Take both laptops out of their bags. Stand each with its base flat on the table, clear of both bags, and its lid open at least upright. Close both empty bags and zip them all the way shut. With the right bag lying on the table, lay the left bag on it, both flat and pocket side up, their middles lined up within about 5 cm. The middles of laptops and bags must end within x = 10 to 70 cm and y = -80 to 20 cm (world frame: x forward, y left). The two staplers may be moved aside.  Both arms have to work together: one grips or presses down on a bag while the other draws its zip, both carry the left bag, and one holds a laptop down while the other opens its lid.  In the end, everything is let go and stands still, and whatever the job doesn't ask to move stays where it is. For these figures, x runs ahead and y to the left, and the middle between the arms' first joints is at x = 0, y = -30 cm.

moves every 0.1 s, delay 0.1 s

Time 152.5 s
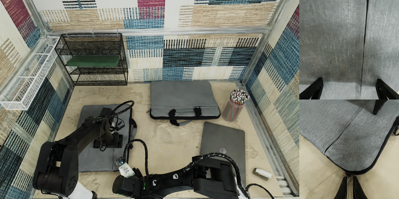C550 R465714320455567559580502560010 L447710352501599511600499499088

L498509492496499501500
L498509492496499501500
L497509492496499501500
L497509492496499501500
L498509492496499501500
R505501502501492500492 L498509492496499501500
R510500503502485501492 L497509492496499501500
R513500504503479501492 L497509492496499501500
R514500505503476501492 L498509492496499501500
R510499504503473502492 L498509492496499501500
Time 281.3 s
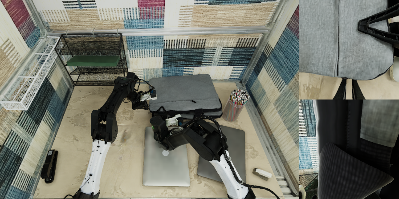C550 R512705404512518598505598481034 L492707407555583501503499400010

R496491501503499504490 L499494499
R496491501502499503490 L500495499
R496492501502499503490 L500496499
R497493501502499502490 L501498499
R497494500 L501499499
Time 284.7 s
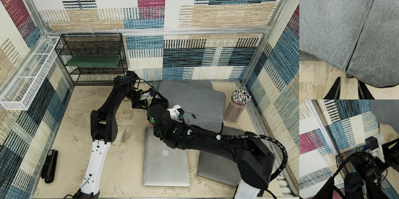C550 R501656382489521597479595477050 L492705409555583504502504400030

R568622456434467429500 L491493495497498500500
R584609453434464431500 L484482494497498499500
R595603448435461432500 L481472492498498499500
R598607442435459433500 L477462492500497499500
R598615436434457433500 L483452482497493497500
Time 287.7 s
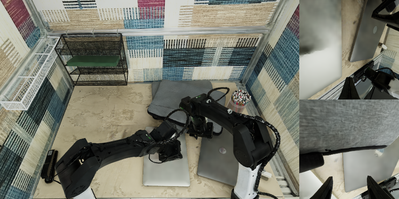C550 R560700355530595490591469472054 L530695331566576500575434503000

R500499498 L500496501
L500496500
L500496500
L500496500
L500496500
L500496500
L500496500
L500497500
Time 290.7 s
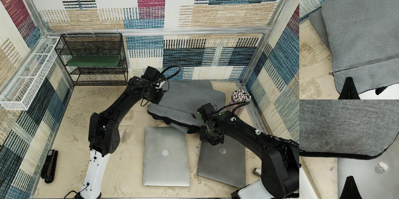C550 R568703355510597523596496474000 L505686406530587540583497444000

R494502517506496503500 L500539500496502505500
R497505515504498501500 L501538500497501503500
R500507514 L502535501498500502500
R502509514 L502535501497500502500
R503509516500498500500 L502527501
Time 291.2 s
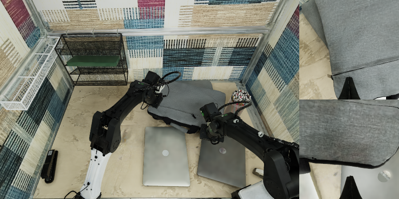C550 R567702359508595529597500476000 L504694405527589537582499443000

R504509518 L503521502
R505506523500496500500 L502521501
R505502529501495500500 L502522500
R506500534502494501500 L501523500497500502500
R507500535502493501500 L501521501497500502500
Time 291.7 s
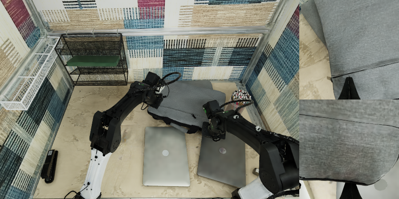C550 R571704364508596527597499477000 L505695406528588538582499443000

R508501537502492501500 L500516501
R508501539502492500500 L500508502
R507502540502491500500 L501501503
R506503540502491500500 L501502503
R506503539501491501500 L500502504
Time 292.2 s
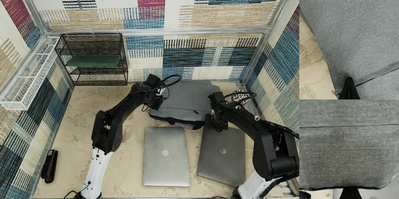C550 R576703376506596527599499483000 L505699407527589537582499443000

R506503539501491501500 L500503503
R505503536501492501500 L499503503
R504504532501492500500 L499503502
R502506526500493500500 L498503502
R501506523500494500500 L497503502
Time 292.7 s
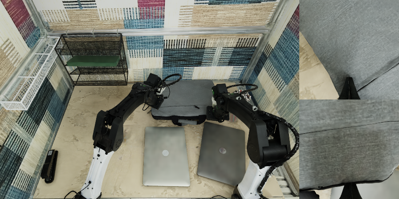C550 R579702388504596529599499490000 L506699409527588538582499443000

R499507517500495501500 L497503501
R498507512499496501500 L496503499
R498507508499497501500 L496503498
R498507508 L497503498
R498507508 L497503498
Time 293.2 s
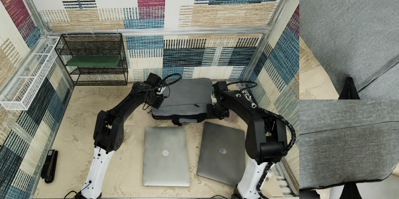C550 R580702390503596529600499493000 L506699409527588538582500442000

R498507508 L497503498
R498506507 L497503498
R497504505 L498503498
R497502504 L499502498
R497500503 L499502498
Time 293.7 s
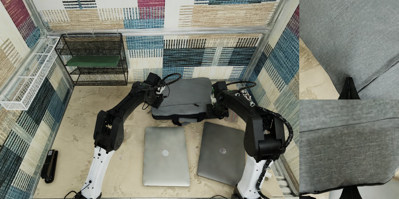C550 R580704391503596528600499494000 L505699409527589537582499443000

R498499503 L500502498
R498499502 L500502499
R499499502 L500502499
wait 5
R500500494
R500501488
R499499475 L501495499
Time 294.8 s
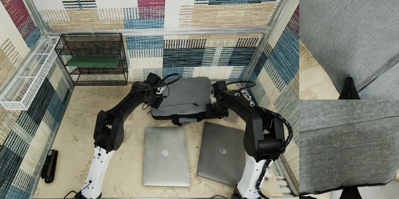C550 R579704392502596529600499494000 L505699409526589537582499443000

R499497462 L501490498
R495492453497503498514 L501479492
R490486455496505495509 L501468487
R484486456493509492516 L502459478501499498500
R484491451487513489509 L503450470502498496500
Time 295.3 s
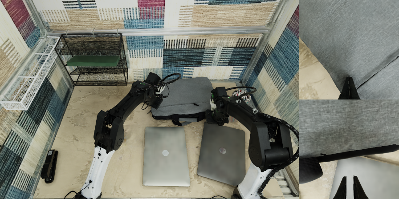C550 R574703380502596527600500494014 L503699407524591533582499443000

R487496445483516486518 L508449452501496490500
R490494445482517485513 L514449442501494485500
R492491447483518483519 L518455437501492480500
R494493446482519482513 L524458441502490476500
R495496444481519481519 L528465443501490475500
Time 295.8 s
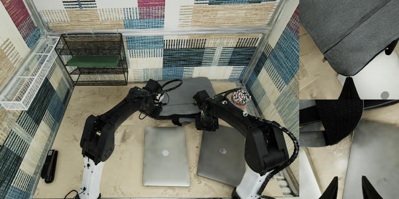C550 R561701366514599510598488482044 L503693381528593525585488448000

R496495443480518481513 L531468445501489474500
R504494456485514484506 L536472449496487474500
R512494469490511487500 L538475452491486474500
R518494479494507489500 L541479456487484474500
R517495484495504491500 L541484455483483475500
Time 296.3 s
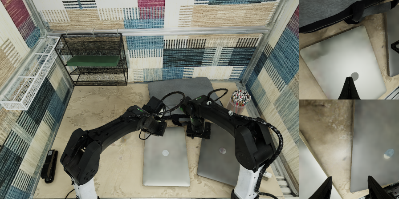C550 R556701355523597494593476472056 L512693357543589518586466463000

R516495487496503492500 L543487453481483476500
R515495488496502492500 L545487453480482476500
R513496489497501493500 L546486454479482475500
R510497492498500494500 L546485455479482474500
R507498495498500496500 L536479472486486478500
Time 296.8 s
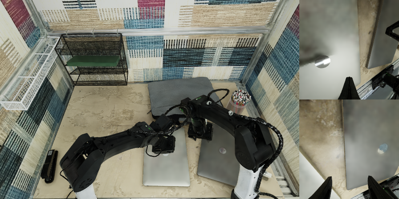C550 R559700352528595490591470471056 L524701336554584501584446493000

R504499496 L526472488493490482500
R502500498 L519467502499494485500
L513468505502496488500
L510471503503498489500
L509472503503499490500
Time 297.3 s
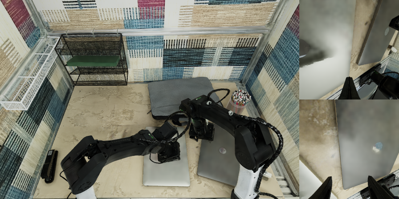C550 R560699352530595489590468471056 L529700331560580499580440505000

L508475502504499491500
L505485501502500495500
L502496500
L499503499
L499504499
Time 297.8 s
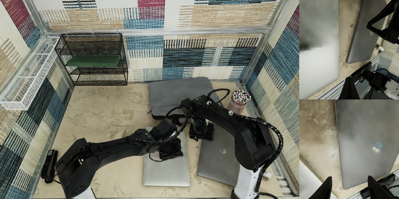C550 R560699352530595489590468471056 L531693332567574502574433504000

L499504499
L499504500
L499504499
L499503499
L499503500
L499503500
L499503500
L499503499
R502513500 L499503500
R504526501500499498500 L499503500
R505532501 L500502500
R504531505501499498500
R503524508
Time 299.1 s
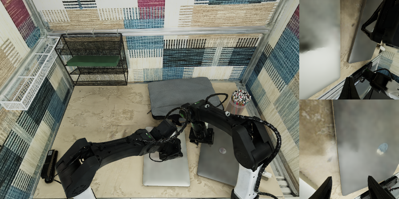C550 R561708349532594487590465473056 L531694332566575501575434504000

R502518509503500499500
R502515508
R503514506
R507510504
R511506503
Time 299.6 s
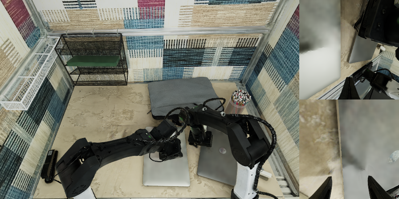C550 R561714350532594488590466473056 L531694332566575501575434504000

R512503503
R512500502
R510498502
R509496503
R510496502
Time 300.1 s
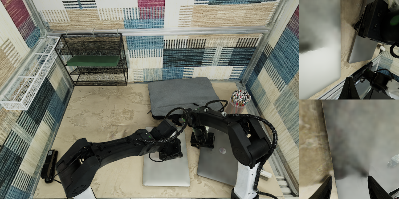C550 R565715349532594487590465473056 L531694332566575501575434504000

R511496501
R511496501
R512496501
R512496501
R511495501
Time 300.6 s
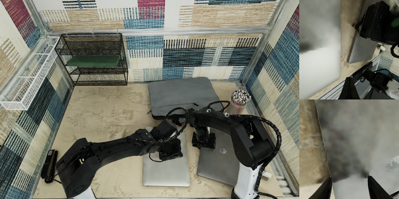C550 R565716349530595488591468473056 L531694332566575501575434504000

R512493500501500497500 L508505499
R512491500501500497500 L516511497
R512488500501500496500 L523515496
R512486500501500496500 L528514495
R513483500501501496500 L529511496502497497500
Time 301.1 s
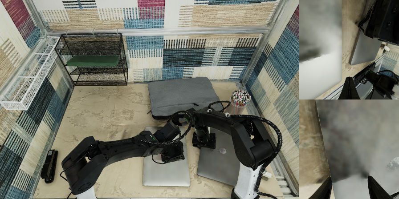C550 R566716349530595488591468473056 L535700330564577498577436503000

R513480500501501496500 L530509499502496496500
R513477500501501496500 L530509500502496496500
R514473500501500495500 L530510500502496497500
R514469499501500495500 L522504502502497497500
R514467499501500495500 L514499503502497497500
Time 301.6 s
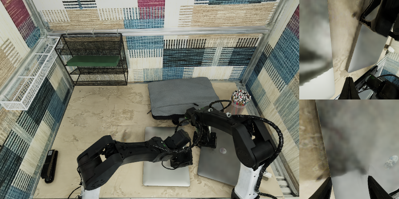C550 R566713350530595488591468473056 L545707327564577499577436503000

R514467498501500495500 L507494504502497497500
R515465498500500494500 L506494504501497497500
R517464497500500494500 L505494503501498497500
R518465497500500494500 L505495503501498498500
R519467496501500494500 L504496502
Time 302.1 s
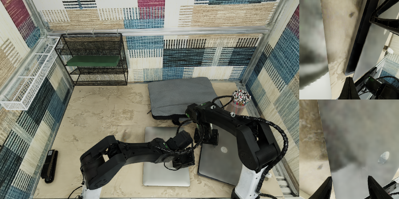C550 R566707350530595488591468473056 L546706328565576500576435504000

R518472496501500494500 L503497501
R518475496500500493500 L501498500
R519476496500500493500
R519475496500500493500
R519474496500500493500
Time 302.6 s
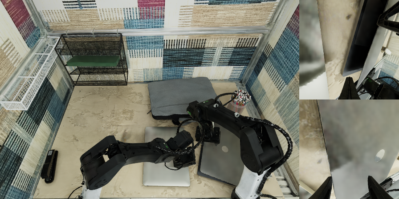C550 R567702350530595488591468473056 L547706328566575502575434504000

R520473496500500493500
R520475496500500493500
R519478496500500493500
R518481496500500493500
R518482496501500493500
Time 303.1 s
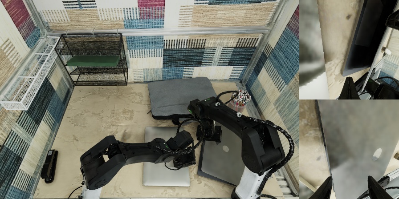C550 R568700349530595488591468473056 L547706328566575502575434504000

R518483496501500493500
R518483496501500493500
R517485496500500493500
R513490497499500494500
R499498501
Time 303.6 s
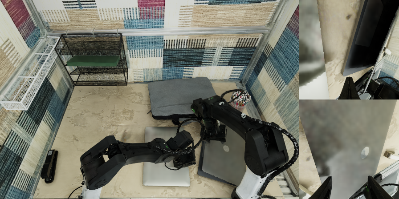C550 R575695348538591487587460473056 L547706328566575502575434504000

R491503503501499503500
R490504503501500504500
R491505503501500504500
R492504503501500504500
R492504503501500504500
R494504503
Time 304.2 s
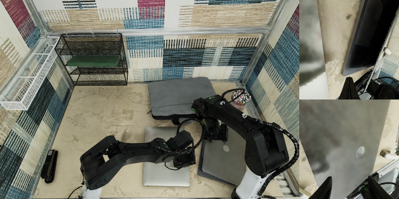C550 R574694348537592487588461472056 L547706328566575502575434504000

R496503502
R497502501
hold
hold
hold
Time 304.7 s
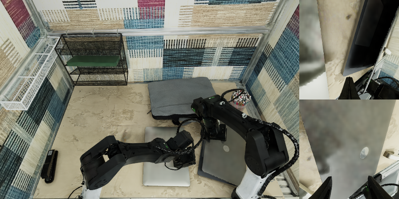C550 R573695349535593488589463472056 L547706328566575502575434504000

hold
hold
R491500502500500499524
R482499505500500500524
R486509503500501500513
R498519497
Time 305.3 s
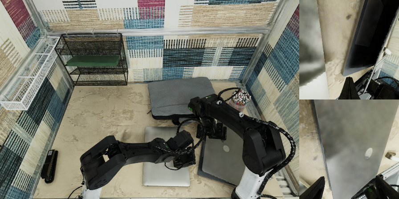C550 R568695351535593491590464474079 L546706328566575502575434504000

R509528493498503499500
R512534493498503499500
R512521496
R513509499
R513498499 L507503498
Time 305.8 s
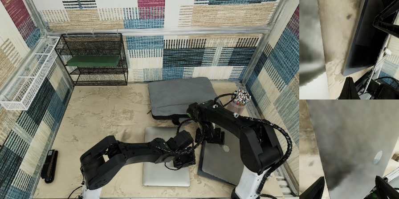C550 R570703349535593488589463473080 L546706328566575502575434504000

R515493496 L515506496
R515486494 L521510494
R516479493501500500500 L526514494
R517474491501500501500 L525521496
R517471491 L524523497498497501500
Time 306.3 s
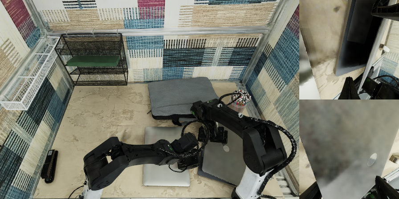C550 R573700349533594489590465473080 L553706325567575501575433501000

R519466491500501502494 L518518500499497501500
R521462490500501502494 L512513502499497500500
R525458489501501503489 L508512504499497500500
R528457487501500503492 L506515505499497500500
R533458486501500504488 L506517504
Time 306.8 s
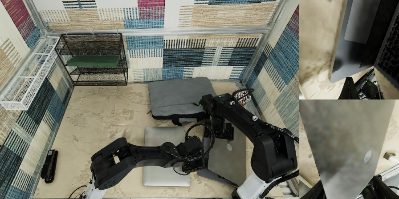C550 R577689349525596492592473471068 L556708324566575501575434502000

R536460484501499504491 L505520504
R540462482501499504486 L504521503
R543464481500499504490 L503522503
R549467479501498503487 L502521502
R552470477502497503492 L501520502
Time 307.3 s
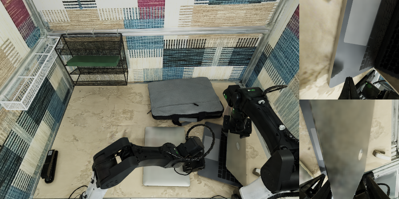C550 R590675346515599496594485468047 L557709324567574502574433502000

R554476476503496503493 L500519501498498502500
R554479476503496502500 L499519501498498502500
R551486477501495503500 L499520501498498502500
R547490479500494503500 L499520501498498502500
R539495482499493504500 L498518501498498503500
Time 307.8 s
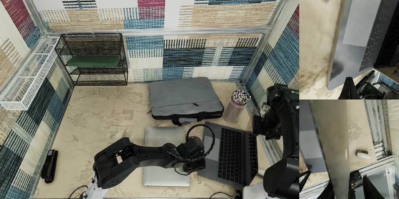C550 R613668338510599500593491465041 L558711325567574502574433502000

R533498485499493504500 L498512500
R530502488498494504500 L499504500
R530504488498495504500
R520503491499496503500
R511501494499497502500
